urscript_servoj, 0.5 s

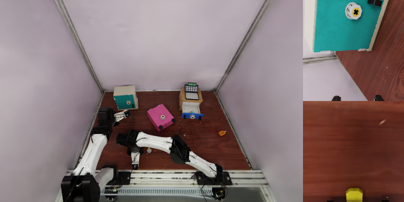R joints 75 147 136 -77 2 -109, 145 173 19, 1 2 -100, -3 100 2, 44. L joints 2 61 45 -16 -1 74, 348 318 196, 83 4 -55, -52 -28 -81, 35. Camera -112 59 873, 64 1 -77, 0 -100 -2
servoj([1.3131, 2.5685, 2.3725, -1.3478, 0.0269, -1.9016]) # right
rq_move(138) # right
servoj([0.0312, 1.0686, 0.7840, -0.2860, -0.0221, 1.2999]) # left
rq_move(163) # left

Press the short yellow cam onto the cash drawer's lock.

servoj([1.3134, 2.5759, 2.3761, -1.3625, 0.0205, -1.9008]) # right
rq_move(139) # right
rq_move(161) # left
